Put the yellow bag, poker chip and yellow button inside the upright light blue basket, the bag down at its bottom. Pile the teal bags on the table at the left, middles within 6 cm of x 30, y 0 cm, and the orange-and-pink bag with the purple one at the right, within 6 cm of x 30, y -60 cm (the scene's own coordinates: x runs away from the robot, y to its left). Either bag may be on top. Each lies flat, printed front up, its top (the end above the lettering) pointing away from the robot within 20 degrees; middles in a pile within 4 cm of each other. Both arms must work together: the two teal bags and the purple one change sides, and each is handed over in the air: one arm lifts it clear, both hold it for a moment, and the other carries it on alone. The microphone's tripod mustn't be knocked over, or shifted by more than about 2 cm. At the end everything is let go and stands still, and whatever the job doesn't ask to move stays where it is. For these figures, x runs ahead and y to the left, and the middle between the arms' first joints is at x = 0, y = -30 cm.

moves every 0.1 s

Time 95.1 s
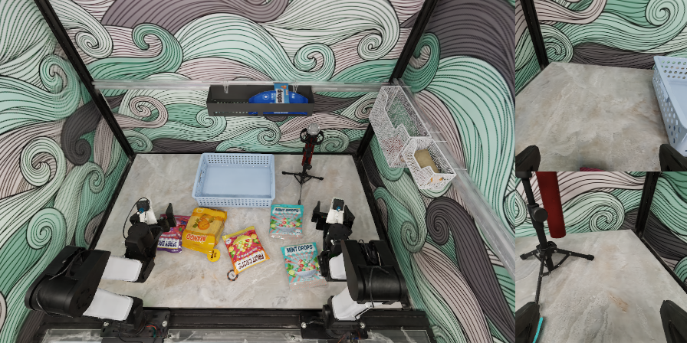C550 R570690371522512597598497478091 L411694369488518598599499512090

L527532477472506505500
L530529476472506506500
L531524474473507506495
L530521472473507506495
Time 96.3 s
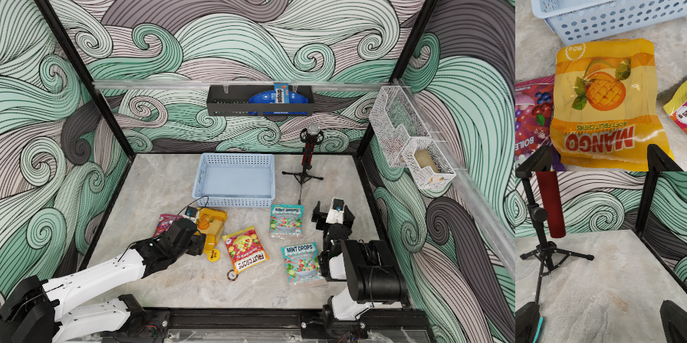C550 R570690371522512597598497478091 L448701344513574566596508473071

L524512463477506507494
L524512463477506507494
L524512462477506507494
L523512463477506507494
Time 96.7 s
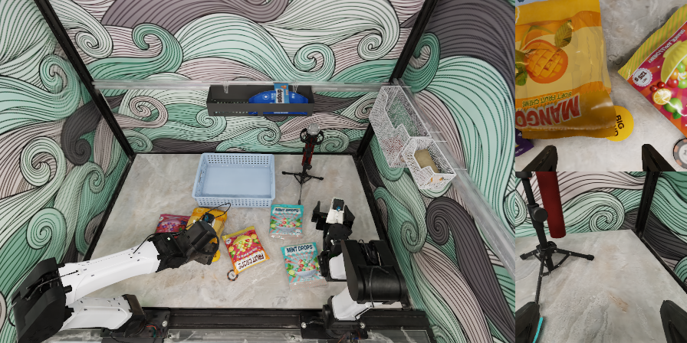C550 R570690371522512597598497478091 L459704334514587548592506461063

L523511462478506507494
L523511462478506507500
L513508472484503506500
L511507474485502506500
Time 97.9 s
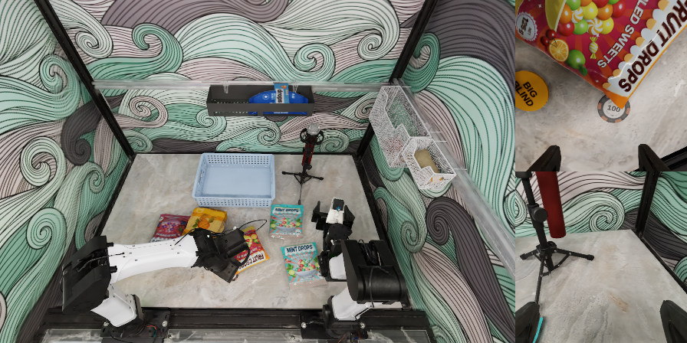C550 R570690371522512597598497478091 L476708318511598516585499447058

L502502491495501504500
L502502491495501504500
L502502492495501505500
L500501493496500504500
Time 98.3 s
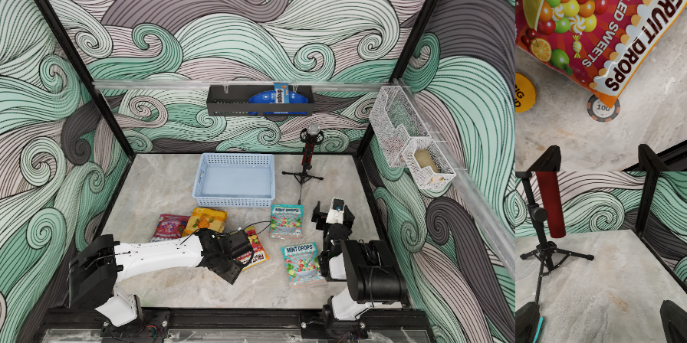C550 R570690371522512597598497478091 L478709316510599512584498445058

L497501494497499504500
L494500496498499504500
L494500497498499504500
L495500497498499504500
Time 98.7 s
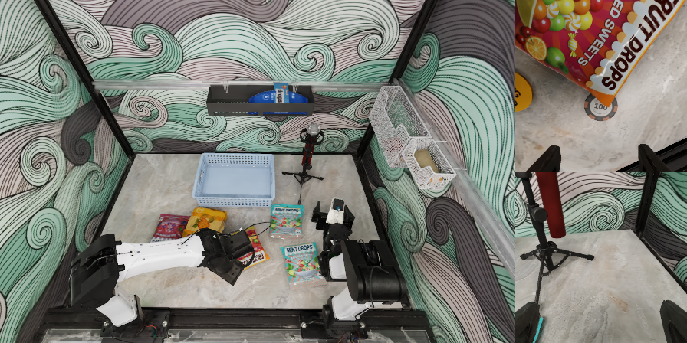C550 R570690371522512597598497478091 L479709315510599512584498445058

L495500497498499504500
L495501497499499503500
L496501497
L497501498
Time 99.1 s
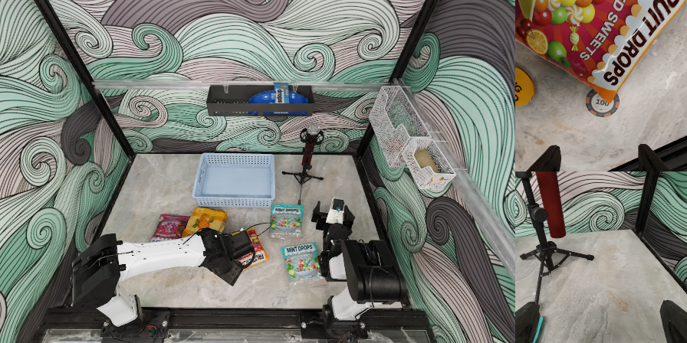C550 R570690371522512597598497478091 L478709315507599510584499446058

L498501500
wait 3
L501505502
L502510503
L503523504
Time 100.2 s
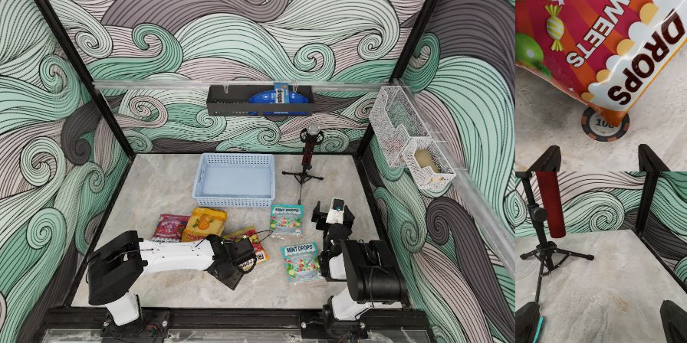C550 R570690371522512597598497478091 L477721314504600509584501446058

L507517505502500496500
L505514504502500497500
L503513503
L502510503
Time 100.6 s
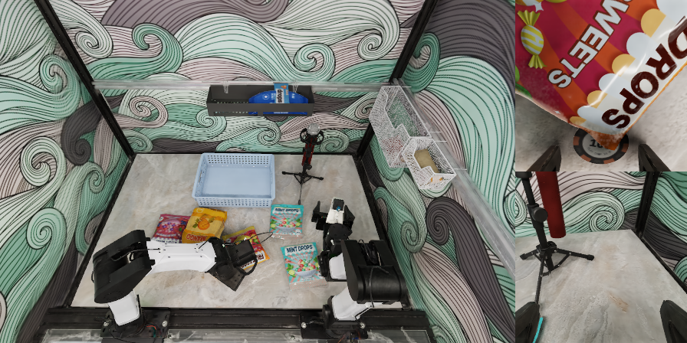C550 R570690371522512597598497478091 L478725315506599509584500446058

L501508503
L499508502
L500508502
L500508502501500500495
L500508502501500500495
L498508501501500500494
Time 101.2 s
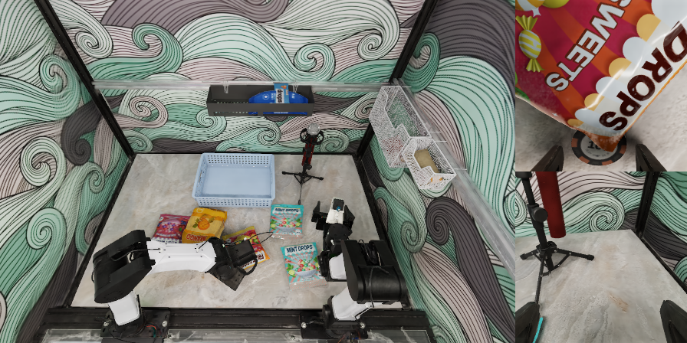C550 R570690371522512597598497478091 L479725315506599510584500446053

L498508501501500500494
L497507501500500501494
L497507500500500501494
L497507499499500501494
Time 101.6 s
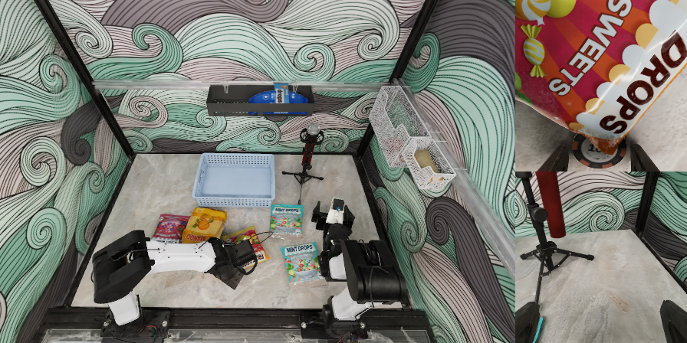C550 R570690371522512597598497478091 L479725316507599511584500446045

L496507498499500501494
L496508498499501502494
L496507497498500502494
L495507497498501502494
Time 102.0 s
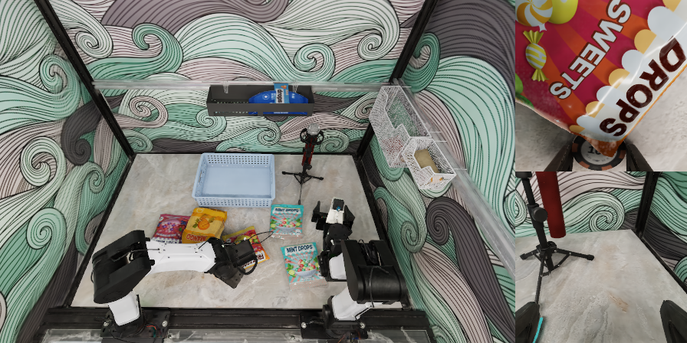C550 R570690371522512597598497478091 L480725316508599512584500446039

L495508497498501502494
L495508497498501502495
L495508497498500502495
L490504494498500502507
L486500491498500502500
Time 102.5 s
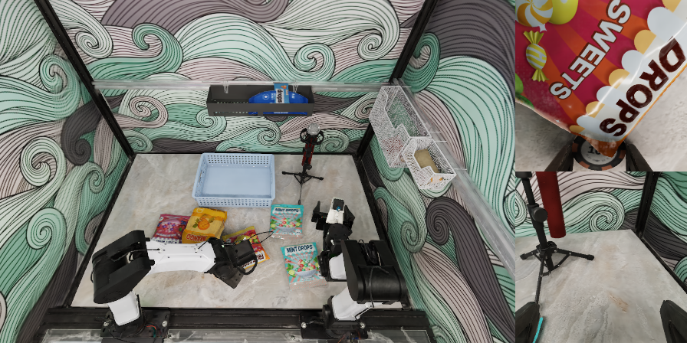C550 R570690371522512597598497478091 L480725316509599512584499446039

L482495489498501502500
L481490489498501503500
L482482489497501504500
L487473491497500503500
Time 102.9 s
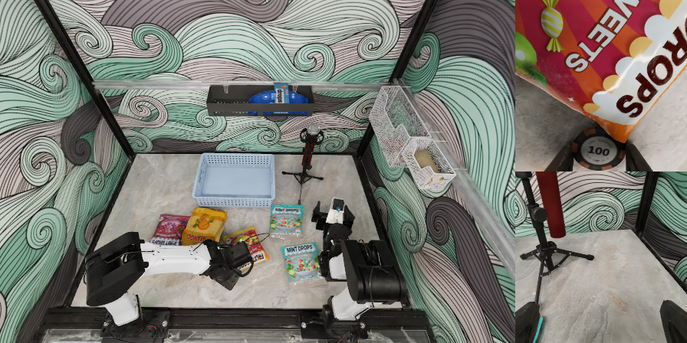C550 R570690371522512597598497478091 L476724314506599512584501446039

L493473494
L499475497
L503480499
L504482499
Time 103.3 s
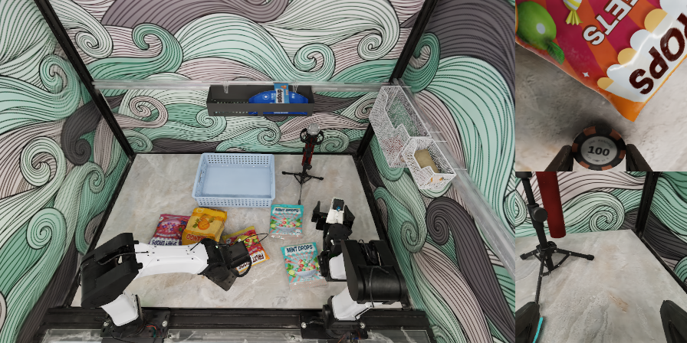C550 R570690371522512597598497478091 L474722313504599510584502446039

L505482500
L505484500500500497500
L503490499
L500497498
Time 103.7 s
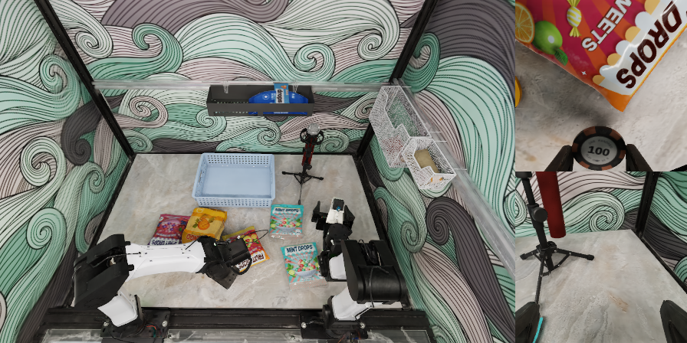C550 R570690371522512597598497478091 L475718314507599511584500446039

L499501498
hold
hold
hold
R494506498495499500500 L495489504501501501500
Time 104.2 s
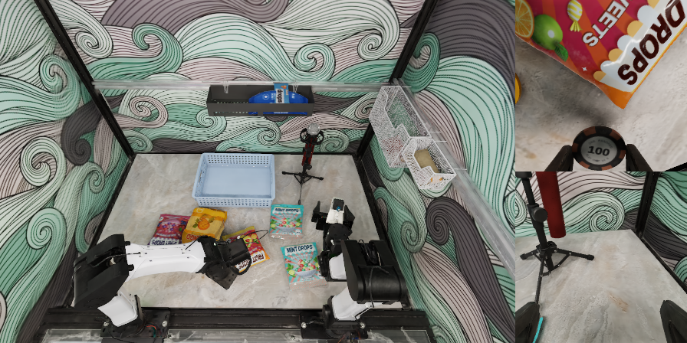C550 R570691371522512597598497478091 L474718313506599510584500446039

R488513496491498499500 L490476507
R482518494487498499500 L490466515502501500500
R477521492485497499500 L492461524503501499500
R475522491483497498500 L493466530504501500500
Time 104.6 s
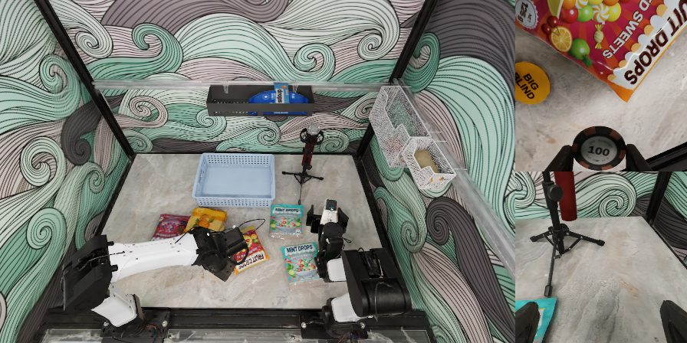C550 R564695369517522596598494484091 L474707318509599512585499448038

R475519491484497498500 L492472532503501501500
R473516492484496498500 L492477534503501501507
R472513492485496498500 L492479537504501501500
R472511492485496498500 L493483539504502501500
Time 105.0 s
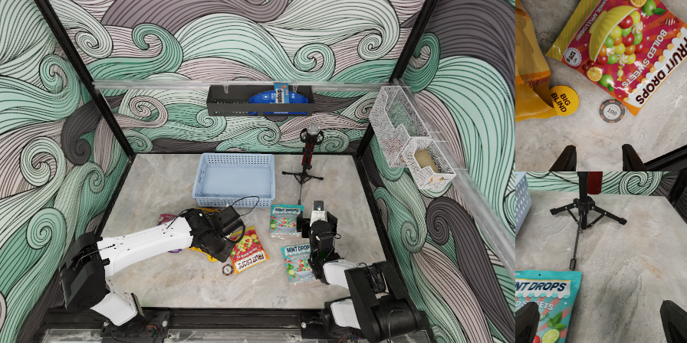C550 R554699367510535593599491492091 L473698329512598517587498450034

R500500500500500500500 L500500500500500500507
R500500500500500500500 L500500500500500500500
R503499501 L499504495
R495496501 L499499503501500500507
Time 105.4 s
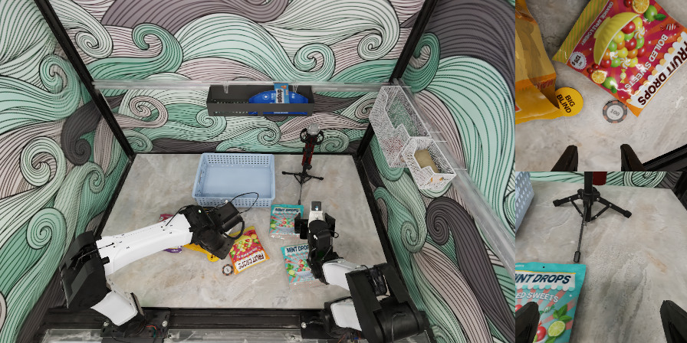C550 R553700366510538592599491493091 L473697329511598516586498450031

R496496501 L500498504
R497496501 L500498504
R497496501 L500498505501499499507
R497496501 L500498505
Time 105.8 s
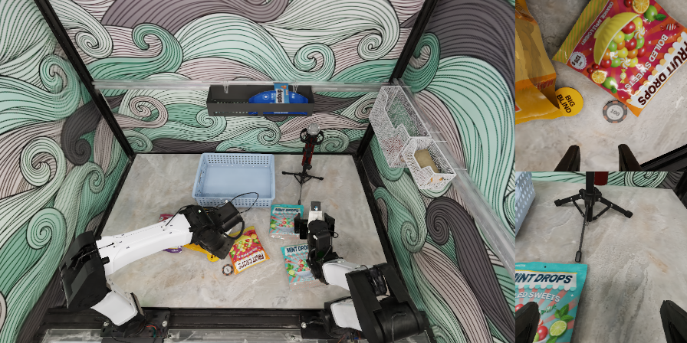C550 R553700366510538592599491493091 L473697330511598516587498450028

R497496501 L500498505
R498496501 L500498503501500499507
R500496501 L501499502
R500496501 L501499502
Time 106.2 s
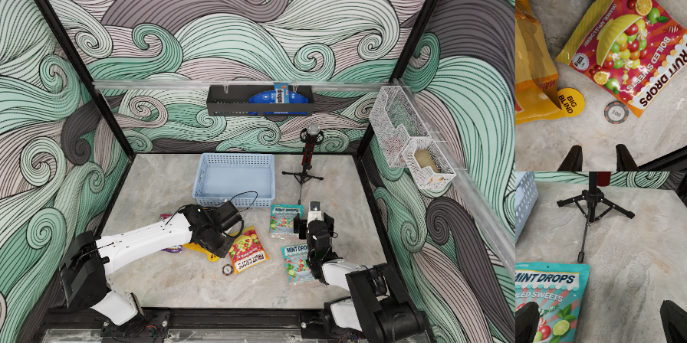C550 R552700366509538592599491494091 L472697330511598516587498451025

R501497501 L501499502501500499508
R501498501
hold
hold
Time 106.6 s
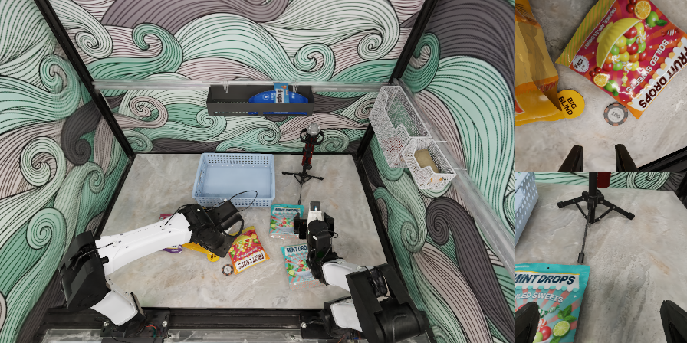C550 R552699366509537592599491494091 L473697331512598517587498451024

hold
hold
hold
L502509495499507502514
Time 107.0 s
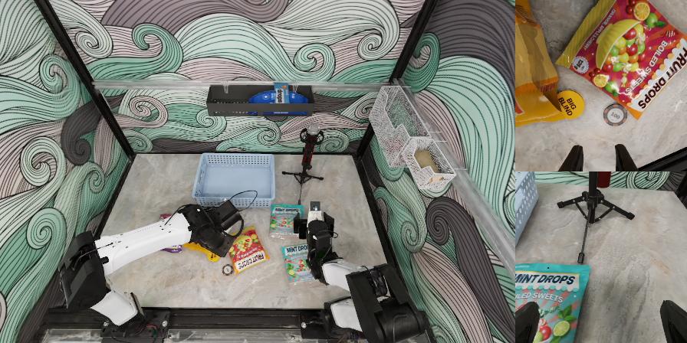C550 R552699366509537592599491494091 L473697331512598517587498450027

L505517490499515502506
L505526485498519504524
L504530481496519505520
L505528481496518505513
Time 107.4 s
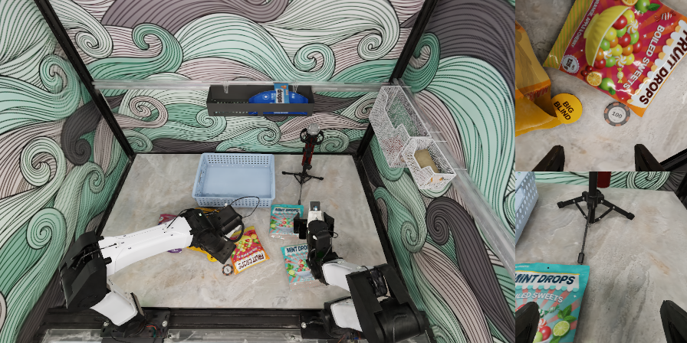C550 R552699366509537592599491494091 L473701329513598516579500439053

L505527484495514505500
L502526485495511505500
L500524485495509505500
L499522485495507505500
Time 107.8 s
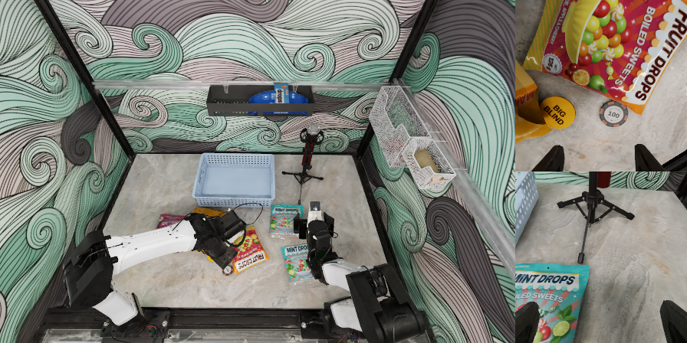C550 R552699366509537592599491494091 L474705326512598513573500432053

L499521486495507505500
L499521486495506505500
L498522486495506505500
L498520486495505505500
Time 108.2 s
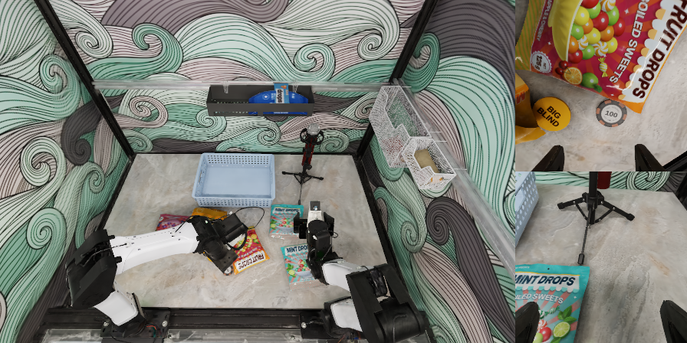C550 R552699366509537592599491494091 L474707325511599512571501429053

L498517488496504505500
L498514490496503504500
L498513490496503504500
L497513491496503504500
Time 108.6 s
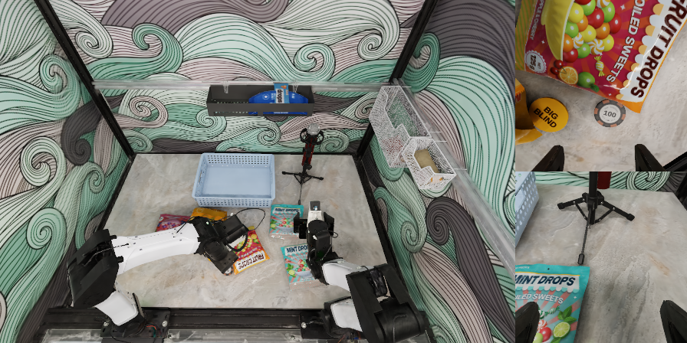C550 R552699366509537592599491494091 L474708324510599511570501428053

L497513491496502504500
L497512492496502503500
L498507494497501502500
L499502497
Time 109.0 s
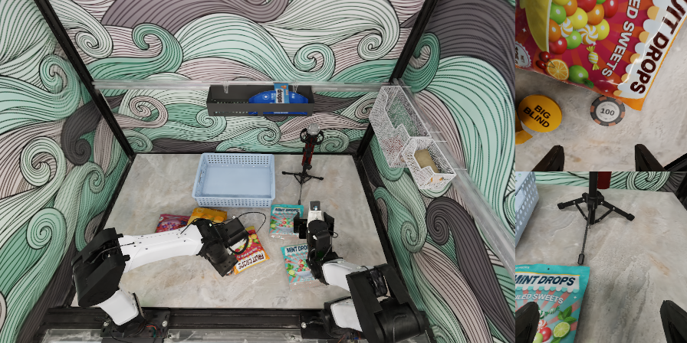C550 R552699366509537592599491494091 L473711322508599508568501427053

hold
hold
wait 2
L501507499501505500500
L501513498501511500500
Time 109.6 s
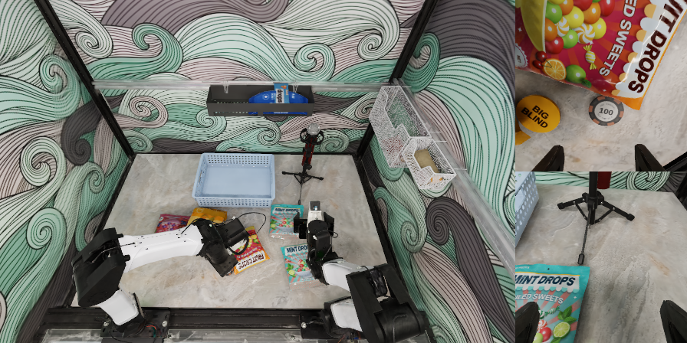C550 R552699366509537592599491494091 L473712322508599507567500425053

L500519497500515500500
L501521497500517499500
L503522500501513498500
L503523501501508498500
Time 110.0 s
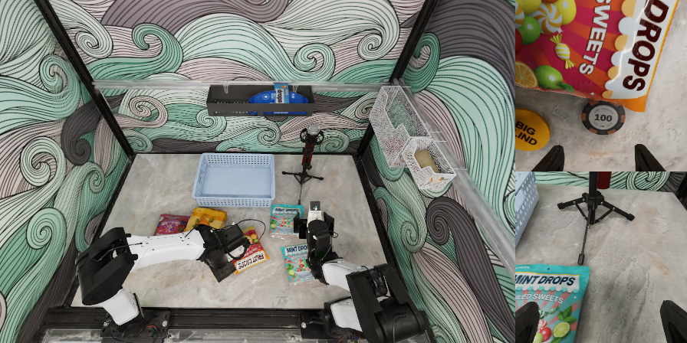C550 R552699366509537592599491494091 L472719320507600506556501417053

L504520503501504498500
L504517504501502498500
L505512504502501498500
L504510504
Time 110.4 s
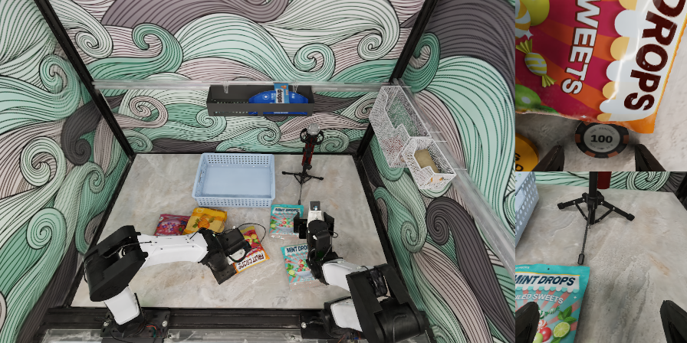C550 R552699366509537592599491494091 L472724320508600506553501415053

L503507503
L502506502
L501505502
L501505502
L501505502500499499495
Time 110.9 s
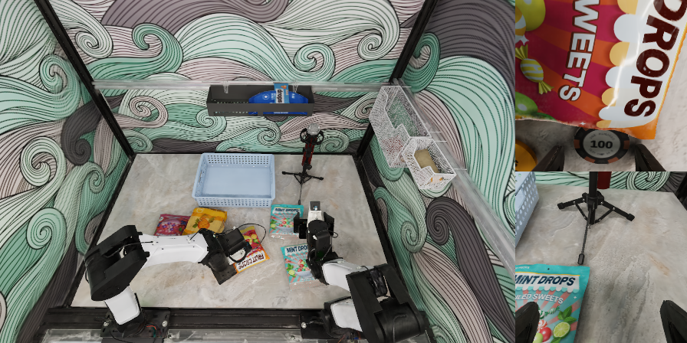C550 R552699366509537592599491494091 L472725320508599506553500415052

L501505502500499499495
L501505502501499499494
L500505502501499500494
L499505501500499500494
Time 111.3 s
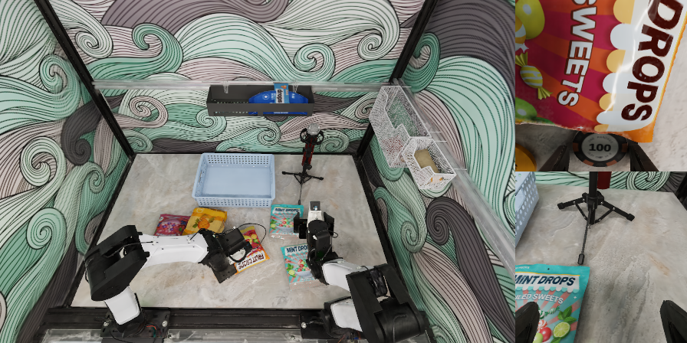C550 R552699366509537592599491494091 L473725320510599506553500415044

L498505501500499500494
L497504500500499501494
L497504500500499501494
L497504499499500501494
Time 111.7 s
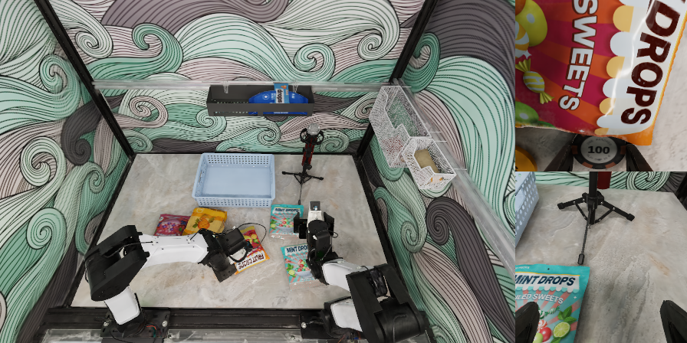C550 R552699366509537592599491494091 L474725321511599507553500415039

L496504499499499501495
L496504499499499502495
L495500497499500502507
L493496496
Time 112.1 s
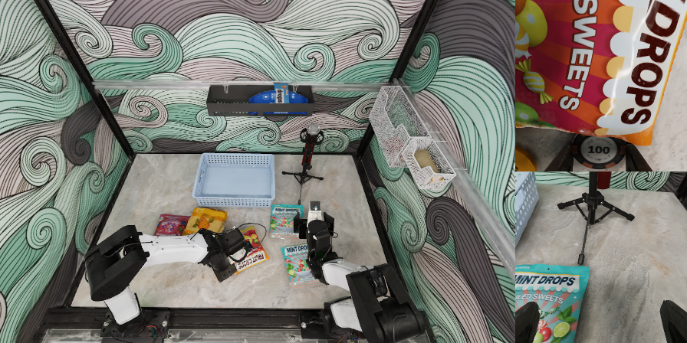C550 R552699366509537592599491494091 L474725321511599507553500415039

L491491496
L491486496
L492478496
L494469497
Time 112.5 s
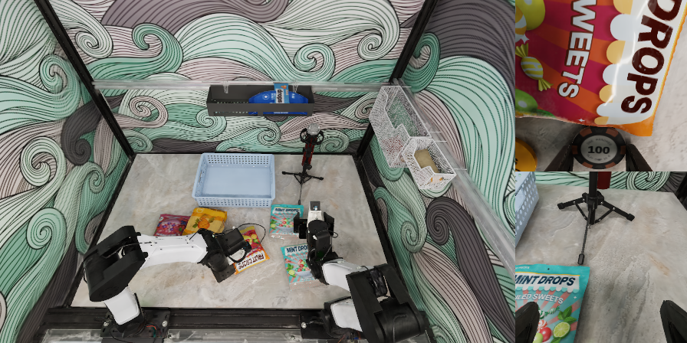C550 R552699366509537592599491494091 L472724320509599505553500415039

L497471499
L500476501
L500483501
L500486501
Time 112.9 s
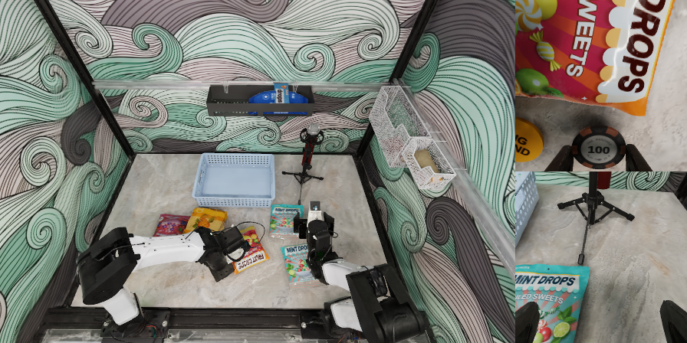C550 R552699366509537592599491494091 L471720319508600505553500415039

L501486502
L502486502
L503487502502500498500
L503491502
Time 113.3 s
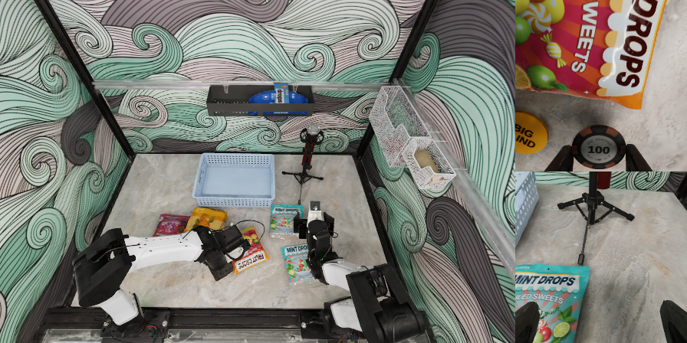C550 R552699366509537592599491494091 L472718320510599506553500415039

L501496502
hold
hold
hold
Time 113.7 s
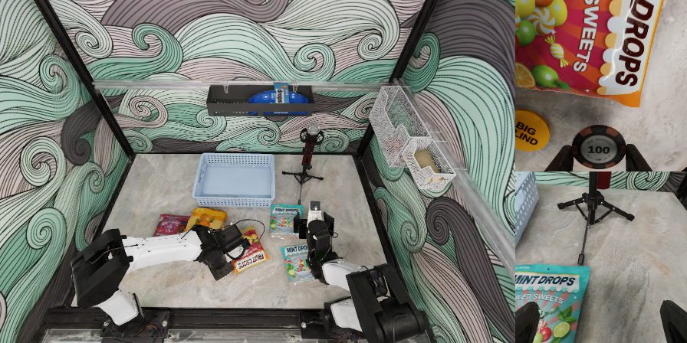C550 R552699366509537592599491494091 L472717320510599506553500415039

hold
R495504498497499500500 L496488505500498500500
R490508495493498499500 L492476508500496499500
R485511492490498499500 L492467517501494498500
R481516489487497498500 L492465524502493497500
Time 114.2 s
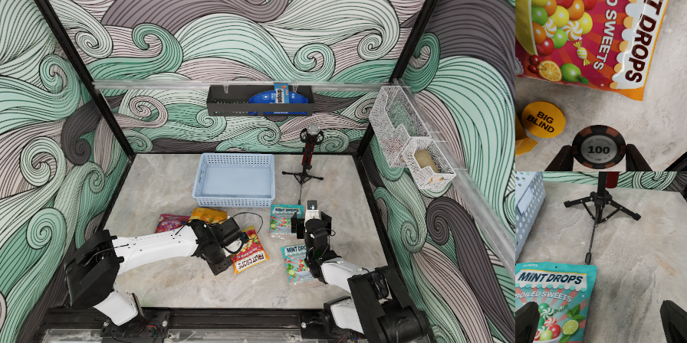C550 R548699366506539592599490497091 L471710323512599508556500417039

R480518487485497498500 L493470529502493497500
R480520486484498497500 L492476530501494498500
R480517485484498497500 L492479532501495498500
R480516485485497497500 L494480533501495498500
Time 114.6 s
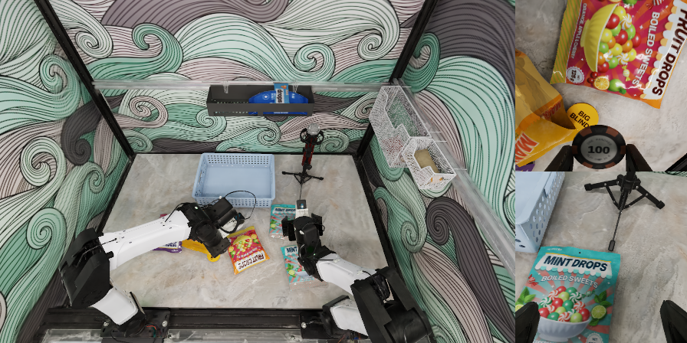C550 R540701364502549587599489504091 L470699334515598514563501422039

R481515485485497497495 L495484534501495498500
R481515484485497497495 L496489535500495499500
R481514484485498497494 L496492536499496499500
R481515483485498497500 L496493537499496499500
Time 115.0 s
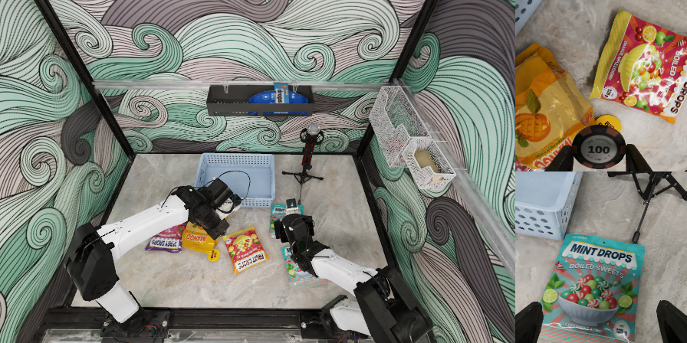C550 R531701362497557582599490511085 L469693347517597519568502427039

R482517483485498496494 L496494537499496498500
R483519482484497496500 L496494537500495498500
R483519482484497495495 L497496538500495498500
R482517482484497495500 L497496539500495498500
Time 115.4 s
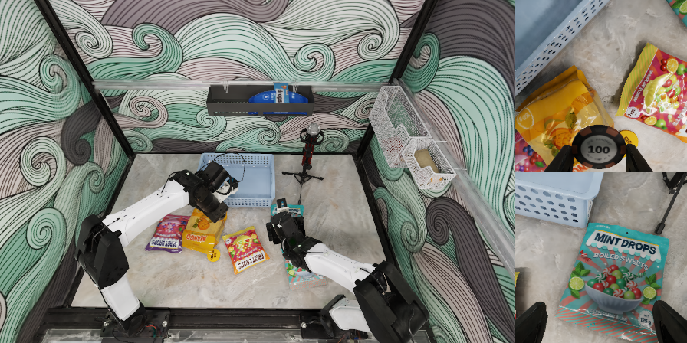C550 R524701359494565576598490517079 L468688360518596523572503431039

R481516481484497496500 L497498540500495498500
R481517481484497496500 L496500540500495497500
R482517480484496495495 L496502541500495497500
R481517479484496495495 L496503541500495497500
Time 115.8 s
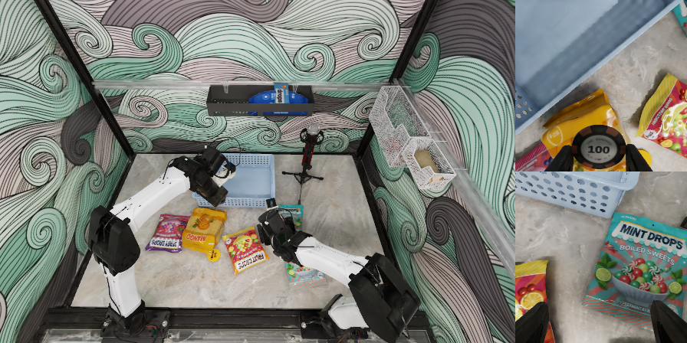C550 R515702356491572569597491522076 L467684374519594528577503436039

R481517478484496495495 L497505542500495497500
R482516478484496495500 L497507542501495497500
R482516478484496495495 L496510543501495497500
R483516478484496495500 L496513543501494497500
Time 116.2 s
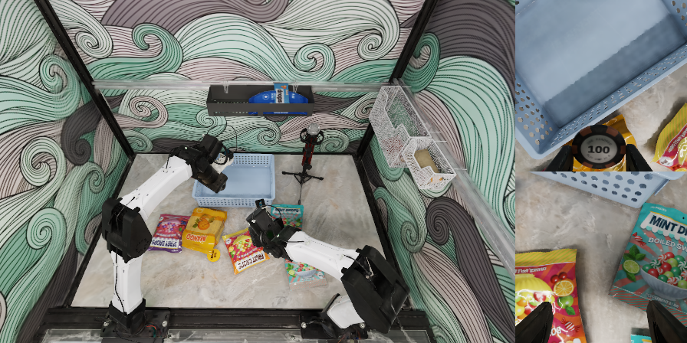C550 R507702353489579560596492528071 L466683387520592533581503441039

R483516478484496495500 L496518543501494497500
R483516477484496494500 L497522542502494496500
R483515477484496494500 L498530540501493496500
R483515477484496494500 L499534541502493496500
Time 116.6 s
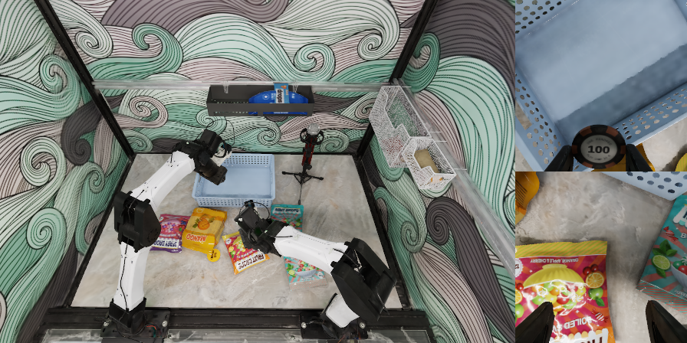C550 R499703350486584552594495534070 L464688399519592535584503446039

R485515476484496494500 L500538539502492496500
R485516476484496494500 L500541536503492496500
R485516475484496493500 L500544532503491496500
R485515476484496493500 L501545531503491496500
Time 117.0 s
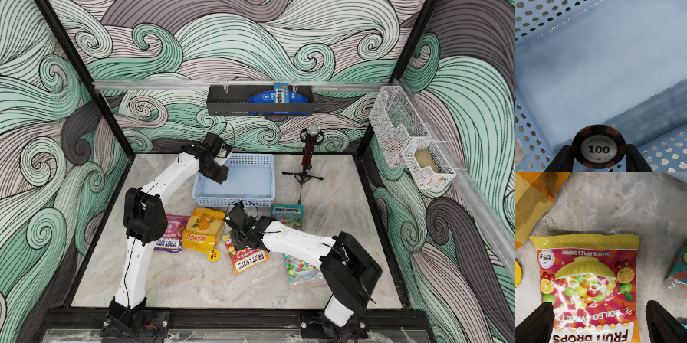C550 R491703346485589542592497538070 L465698407519591538587502451039

R493514479487497493500 L499538523501493497500
R495514481489497494500 L498541519500493498500
R497514482490498494500 L496539516500493499500
R494513483490498494500 L496538515500493499500
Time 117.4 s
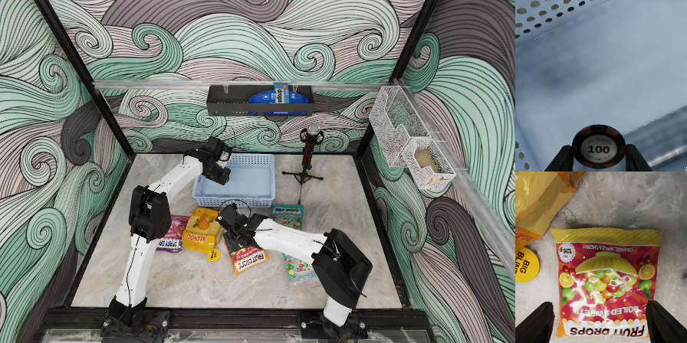C550 R486704344484592536591499541070 L466705411519590539589501455039

R497512485491498494500 L496534512500494499500
R499512486492498494500 L495534509499495500500
R501512487492499494500 L495532508499495500500
R501513487493499494500 L495531508499495500500
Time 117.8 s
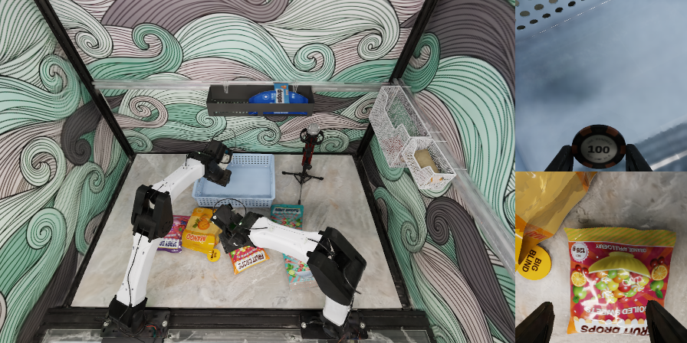C550 R483703343484593533590500543070 L466710412518590540590501457039

R501513488493499494500 L494532506498496500500
R502513488493499494500 L494532505497496500500
R502512488493499494500 L494531505497496500500
R502512488493499494500 L494530505498496500500
